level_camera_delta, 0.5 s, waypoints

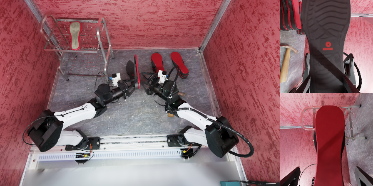R 24 703 452, -75 4 65, 3 100 -3, 95. L -22 706 419, 85 3 53, 2 -100 3, 49. Camera 955, 1 89 46, 100 -1 0

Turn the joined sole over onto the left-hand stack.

R472501513500502501501 L500500500500500500485
